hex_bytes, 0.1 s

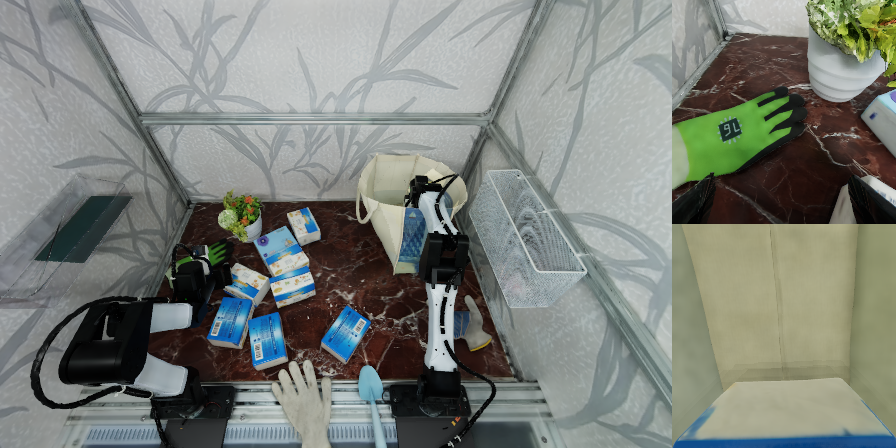R 271 818 653, -1 99 15, 100 1 3, 78. L -402 798 490, -15 48 86, 98 0 18, 95. Camera 881, 0 76 65, 100 0 0

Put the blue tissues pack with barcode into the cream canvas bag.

8008008008028078013F1800800800800800800000
